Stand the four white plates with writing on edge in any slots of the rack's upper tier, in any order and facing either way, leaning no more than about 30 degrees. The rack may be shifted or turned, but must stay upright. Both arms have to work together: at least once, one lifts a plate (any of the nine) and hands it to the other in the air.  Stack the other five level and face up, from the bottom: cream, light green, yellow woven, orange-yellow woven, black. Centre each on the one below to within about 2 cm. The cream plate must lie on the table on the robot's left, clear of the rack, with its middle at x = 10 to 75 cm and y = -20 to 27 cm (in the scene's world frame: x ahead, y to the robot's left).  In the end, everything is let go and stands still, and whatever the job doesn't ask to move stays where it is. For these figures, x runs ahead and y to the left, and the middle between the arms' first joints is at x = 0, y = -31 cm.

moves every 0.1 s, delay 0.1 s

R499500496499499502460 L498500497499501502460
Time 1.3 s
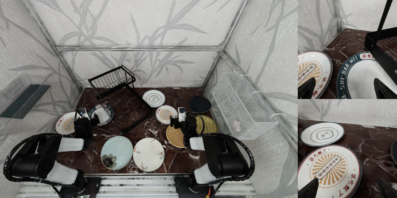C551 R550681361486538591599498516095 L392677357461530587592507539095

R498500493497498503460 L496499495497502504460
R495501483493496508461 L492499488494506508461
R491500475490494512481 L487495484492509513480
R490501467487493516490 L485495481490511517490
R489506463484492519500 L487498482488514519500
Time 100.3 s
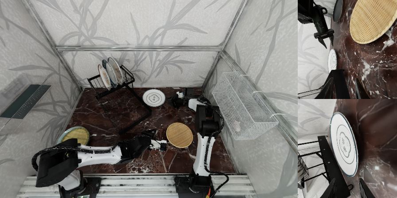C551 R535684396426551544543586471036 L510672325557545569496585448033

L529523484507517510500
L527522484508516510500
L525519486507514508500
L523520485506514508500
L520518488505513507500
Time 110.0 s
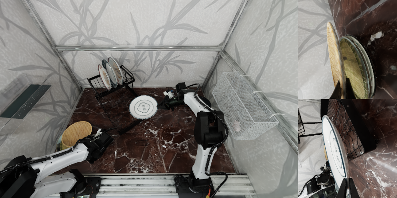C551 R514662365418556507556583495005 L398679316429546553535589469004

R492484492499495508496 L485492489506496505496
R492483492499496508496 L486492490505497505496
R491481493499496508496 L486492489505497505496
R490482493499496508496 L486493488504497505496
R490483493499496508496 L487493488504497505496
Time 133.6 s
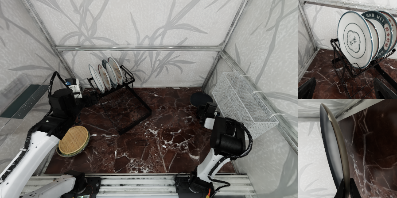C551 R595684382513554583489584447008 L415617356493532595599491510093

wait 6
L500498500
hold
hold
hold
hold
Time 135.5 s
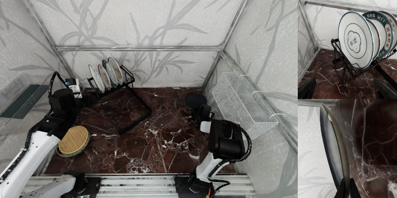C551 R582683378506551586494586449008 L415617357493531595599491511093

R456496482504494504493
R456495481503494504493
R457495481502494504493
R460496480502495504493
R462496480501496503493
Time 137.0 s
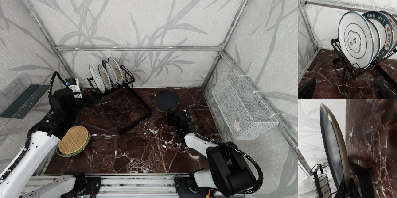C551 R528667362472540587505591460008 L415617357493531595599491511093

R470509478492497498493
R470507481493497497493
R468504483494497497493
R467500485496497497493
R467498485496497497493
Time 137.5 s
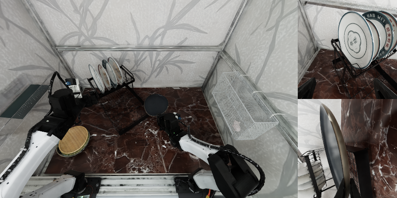C551 R512666353462544582512590457008 L415617357493531595599491511093

R468500486496497497493
R469502486496498496493
R469505486495498496493
R468509487495497495493
R468514487494497494493
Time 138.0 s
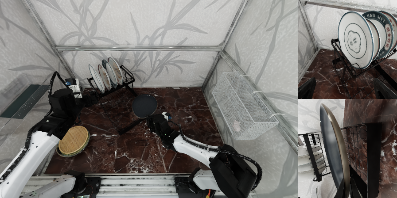C551 R494660347453542577516590461008 L415617357493531595599491511093

R468517487494497493493
R468517487494497492493
R467517487494497492493
R467516488495497493493
R467517487495497493493
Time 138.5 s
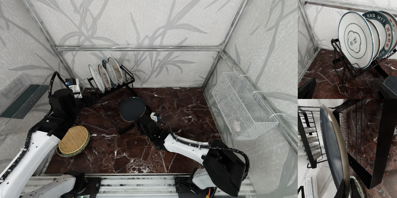C551 R477659341445545571524589462008 L415617357493531595599491511093

R468519487495497492493
R467520487495497492493
R467521488496496492493
R467522488496496492493
R467523487496496491493
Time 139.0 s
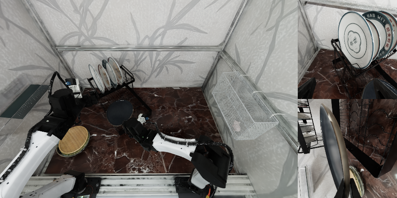C551 R460659335439547564530588464008 L415617357493531595599491511093

R466523487497496491493
R466523486497495491493
R466524486497495491493
R467526487498495491493
R466528486498494491493
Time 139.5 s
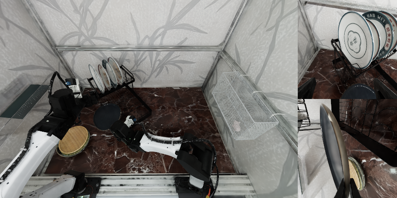C551 R443660329433549557535587466008 L415617357493531595599491511093

R466529485498494491493
R465529484498493491493
R464529484498493491493
R464529484498493491493
R464529483498493491493
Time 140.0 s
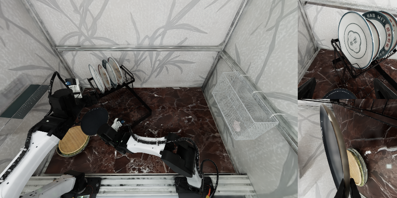C551 R426662323429550550540587470008 L415617357493531595599491511093

R465531483498493491493
R466532482498492492493
R466533483498492492493
R467533483497492492493
R469532484498493492493
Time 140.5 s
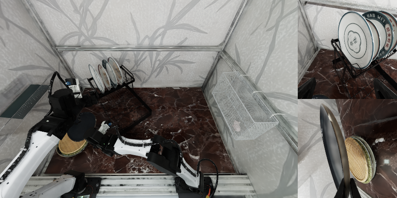C551 R409665317424550541543586475008 L415617357493531595599491511093

R480529487498495492493
R484528488498496492493
R487528490498497492493
R487527492498497493493
R490528492498497493493
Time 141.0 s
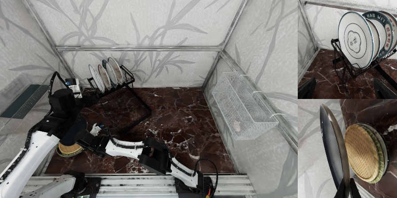C551 R399667313421551535545586477008 L415617357493531595599491511093

R493528492498498492493
R494528492499498492493
R494526492499498493493
R495526493499498493493
R495526493499499493493
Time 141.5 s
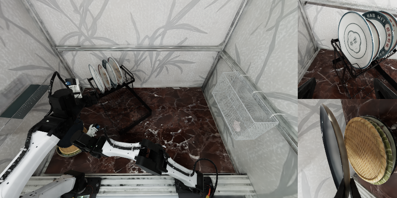C551 R394669311420551533546586478008 L415617357493531595599491511093

R496525494499499493493
R499525495499499493493
R502525496499500493493
R503525497499500493493
R503524497499500494493
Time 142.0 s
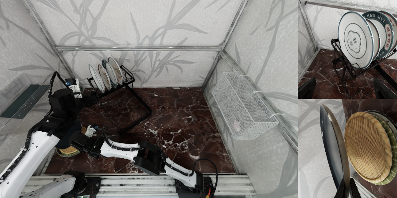C551 R392669310420551531547586479008 L415617357493531595599491511093

R503524497499500494493
R503522498499500494493
R503517498499501495493
R502510499499501497493
hold
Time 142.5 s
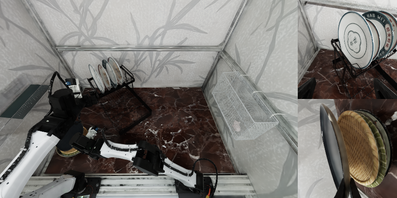C551 R393676309423556530552583478008 L415617357493531595599491511093

R499494502
R499492503
R499493503
R500494503
R500494502
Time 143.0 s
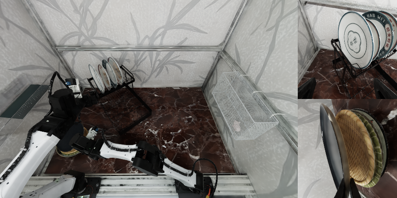C551 R393677309424557530553582478008 L415617357493531595599491511093

R499495502
R499495502
R499495501
R499495501
R500496501
R500496501
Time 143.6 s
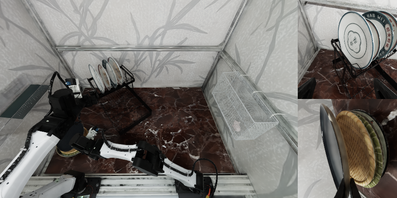C551 R393676309424557531552582478008 L415616357493531595599491510093

R499498500
R499500500
R499505499
R499511500
R500516499
R501523499
R502526499
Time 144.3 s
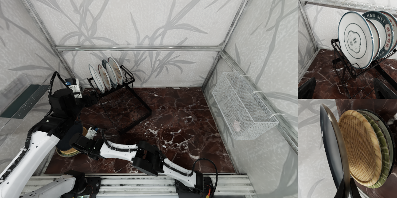C551 R392674310422554531549584478008 L415616357493531595599491510093

R504528498500499496493
R504528498499499494517
R504527498498499492517
R505526498497499489514
R509531496495499483500
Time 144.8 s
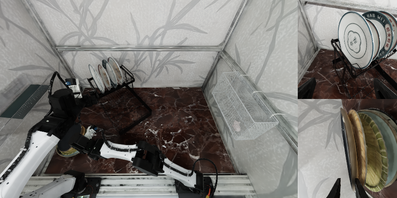C551 R390669311418548533543588480023 L415616357493531595599491510093

R524544490494499479500
R529570488492499474500
R531585488491498471500
R526574488492498475500
R533561485493498478500
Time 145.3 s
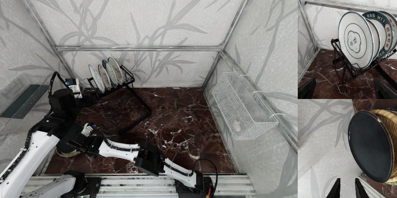C551 R389662311417545534541589480023 L415616357493531595599491510093

R540555482493498478500
R544544480493498479500
R539527482494499483500
R536521483495499485500
R544526486495502485500
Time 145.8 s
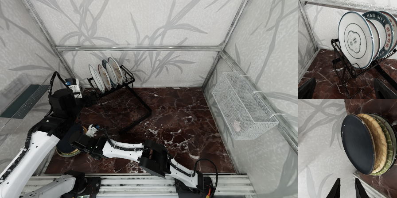C551 R397662309420550533545587479023 L415616357493531595599491510093

R554535489494505484500
R552544491494505482500
R552543494494506483500
R553543496494507484500
R560545497494508484500
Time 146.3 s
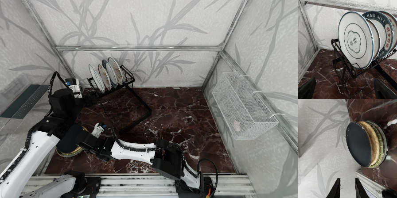C551 R409654308421548538542588476023 L415616357493531595599491510093

R561543498494509484500
R561541498495509485500
R561541499495510485500
R563543500495510485540
R563544501494510484540
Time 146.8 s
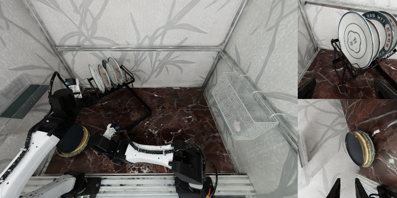C551 R426650308424546546537589472033 L415616357493531595599491510093

R563545503494510484540
R561546504494510483532
R549550502494508482523
R545552500494507482507
R543554499493506481500
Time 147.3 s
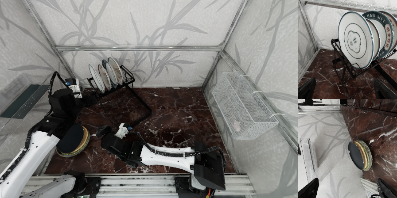C551 R440646310428543555529590468094 L415616357493531595599491510093

R544556498493505480500
R541553499493505481500
R539555498493504480500
R536558497493503479500
R534559497493503479500
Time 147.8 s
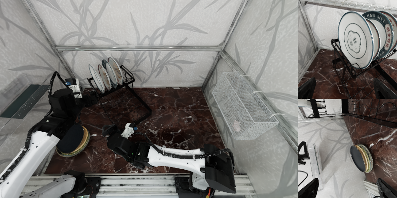C551 R448644311431541559525591467094 L415616357493531595599491510093

R533559497492502479500
R533559497492502479500
R533558497492502479500
R530559495492502478500
R526560494492501478500
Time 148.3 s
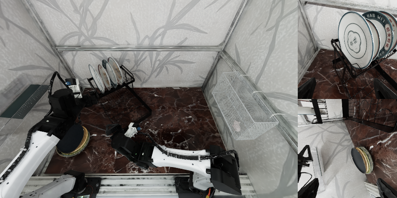C551 R451643312432540561523591466094 L415616357493531595599491510093

R525562494492500477500
R524563494492500477500
R524563494492500477500
R524563494492500477500
R522557494493500478500
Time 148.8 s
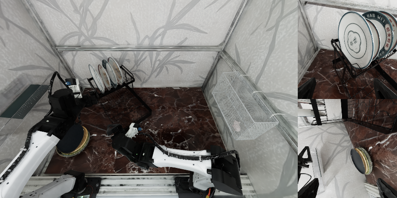C551 R453645312433542562524590465094 L415616357493531595599491510093

R518545495494500482500
R513533496495499486500
R510527497496499489500
R507521497497499491500
R504513497498499494500
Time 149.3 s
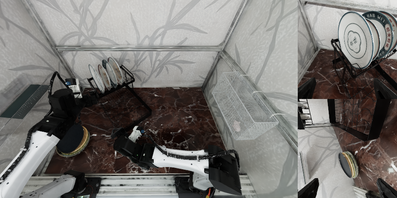C551 R457655311440553560536585461094 L415616357493531595599491510093

R502506497499499497500
R500501498
R499499499
R499498499
R499498499
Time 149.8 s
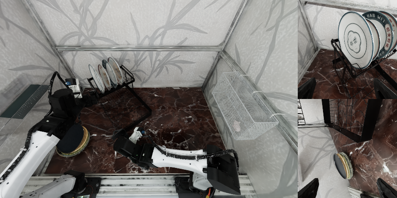C551 R458658311442557559540582460094 L415616357493531595599491510093

R499498499
R499498499
R499498500
R499498500
R499498500
R499498500
R499498501 L489509495495501500460
R499498501 L478519490490502500460
R499498501 L477521488489502501460
L476526486490503502460
L479532486491505502460
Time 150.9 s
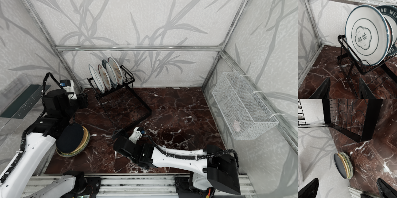C551 R458658311442556559539583460094 L408619354491537593599491513036

L477537485491505502474
L475537485493504502490
L478535486495504501500
L479533486498504501500
L479529488501503502500
